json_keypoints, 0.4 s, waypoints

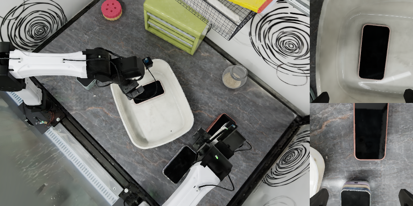R 346 -324 137, 30 1 -95, 1 -100 -1, 93. L 331 52 140, 32 -9 -94, -28 -96 0, 93. Camera 187 -200 902, 18 17 -97, 68 -73 0
{"right": {"points": [310.5, -325.6, 251.4, 345.9, -267.4, 137.5, 347.0, -380.5, 136.3]}, "left": {"points": [292.8, 63.2, 253.3, 315.0, -2.4, 140.0, 346.9, 106.4, 140.0]}}

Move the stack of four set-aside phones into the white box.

{"right": {"points": [159.5, -309.1, 231.2, 187.1, -251.0, 115.0, 188.0, -364.9, 114.1]}, "left": {"points": [192.5, 189.7, 260.7, 231.7, 132.8, 147.4, 232.1, 246.4, 147.4]}}
